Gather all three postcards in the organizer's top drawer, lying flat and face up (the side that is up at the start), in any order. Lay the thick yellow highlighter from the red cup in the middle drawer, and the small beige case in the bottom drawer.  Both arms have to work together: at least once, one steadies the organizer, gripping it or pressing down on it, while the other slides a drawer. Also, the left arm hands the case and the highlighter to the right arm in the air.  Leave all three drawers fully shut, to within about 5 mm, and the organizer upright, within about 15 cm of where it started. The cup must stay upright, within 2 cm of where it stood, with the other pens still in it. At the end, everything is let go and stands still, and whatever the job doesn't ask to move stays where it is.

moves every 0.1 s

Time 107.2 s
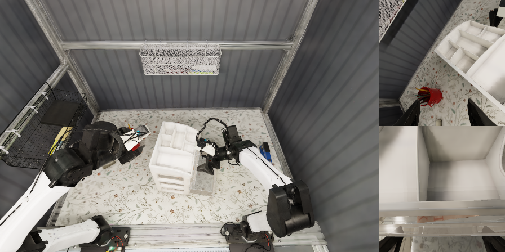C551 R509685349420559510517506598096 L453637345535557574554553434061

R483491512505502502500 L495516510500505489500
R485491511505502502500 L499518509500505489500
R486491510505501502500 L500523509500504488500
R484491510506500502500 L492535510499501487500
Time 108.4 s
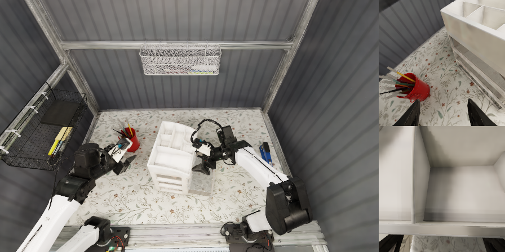C551 R505686349419558508515506599096 L436668350542548577573532440061

R514482492508493508500 L498526505500503490500
R518480492508495511500 L499523505501504490500
R524479494508497514500 L497524506503504489500
R532478495508499516500 L492535506502502489500
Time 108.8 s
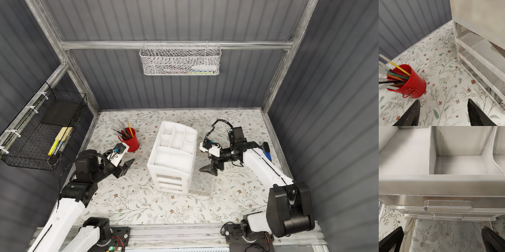C551 R514684348414551510514505599096 L431678351543546578577525442061

R523479496508498514500 L497527504501503491500
R509483496506497509500 L498524504502504490500
R499488497505497504500 L495524506503504490500
R498492501503500501500 L490535505502503489500
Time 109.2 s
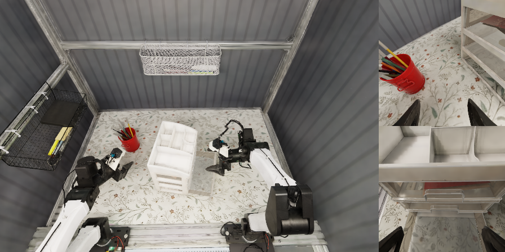C551 R519682348411545511515505599096 L427688352544542579581520445061

R499493503503501501500 L497526503502504491500
R499492503503500501500 L495522501502505492500
R499492503504500501500 L491520501503504493500
R499492503504500501500 L484528501502503494500
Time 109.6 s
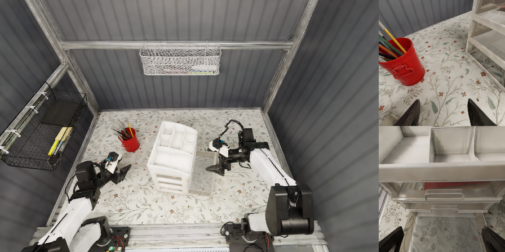C551 R519682348411545511515505599096 L422696353545541580583513447061

R499492503504500501500 L491526498501504495500
R499492503504500501500 L486520498501503496500
R499493503504500501500 L479513498502502497500
R499493503504500501500 L471516498500500497500
